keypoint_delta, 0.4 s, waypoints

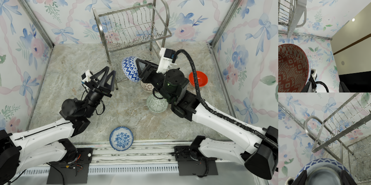R 16 493 408, -57 3 82, 62 67 40, 48. L -110 489 360, 52 -45 72, -49 -85 -18, 37. Camera 836, 1 88 48, 100 -1 0

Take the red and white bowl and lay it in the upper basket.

R507426531511526509499489497 L470490490497507510485521518
